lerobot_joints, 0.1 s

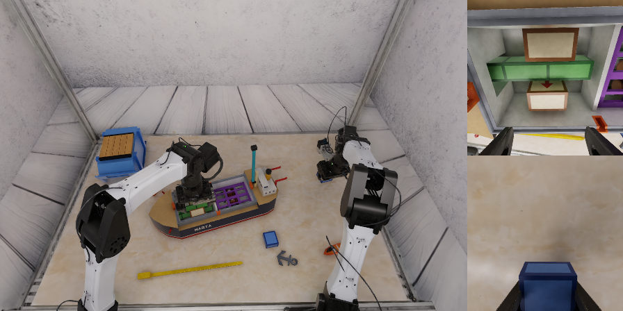R joints -15 126 102 -52 -8 -28, 470 -409 53, 27 7 -96, 24 -97 -1, 46. L joints -38 118 105 -78 1 -53, 310 66 114, -2 0 -100, 26 -96 0, 70. Camera -136 -49 865, 66 -1 -75, -2 -100 -1
{"right_j1.pos": -14.6, "right_j2.pos": 125.8, "right_j3.pos": 101.8, "right_j4.pos": -52.3, "right_j5.pos": -7.7, "right_j6.pos": -28.2, "right_grip.pos": 49, "left_j1.pos": -37.7, "left_j2.pos": 117.5, "left_j3.pos": 104.8, "left_j4.pos": -78.2, "left_j5.pos": 1.0, "left_j6.pos": -52.9, "left_grip.pos": 75}

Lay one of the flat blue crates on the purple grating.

{"right_j1.pos": -11.6, "right_j2.pos": 119.5, "right_j3.pos": 98.6, "right_j4.pos": -55.1, "right_j5.pos": -6.8, "right_j6.pos": -25.5, "right_grip.pos": 38, "left_j1.pos": -35.6, "left_j2.pos": 117.3, "left_j3.pos": 105.8, "left_j4.pos": -78.6, "left_j5.pos": 1.1, "left_j6.pos": -48.1, "left_grip.pos": 76}
